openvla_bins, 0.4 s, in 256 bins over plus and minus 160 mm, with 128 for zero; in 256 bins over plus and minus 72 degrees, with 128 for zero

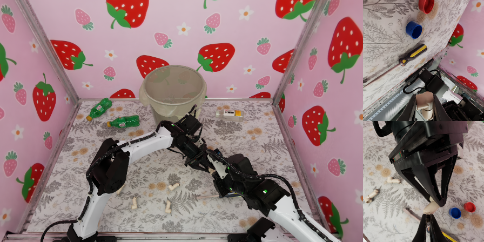R 126 201 780, -40 3 92, 81 -46 37, 7. L 112 185 824, 72 68 15, 66 -60 -46, 23. Camera 875, -1 -64 -76

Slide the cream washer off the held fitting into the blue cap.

128 128 128 128 128 128 31 128 128 128 128 128 128 34
